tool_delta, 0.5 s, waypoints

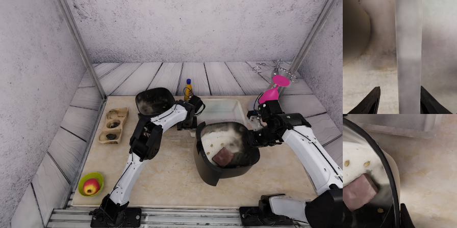R 315 686 421, -13 95 29, 98 9 15, 4. L 63 832 614, 6 95 29, 100 -6 -3, 50. Camera 880, -2 76 65, 100 3 0

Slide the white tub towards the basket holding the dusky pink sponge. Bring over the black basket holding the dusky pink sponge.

R495477565500506500496 L518506460496506496505
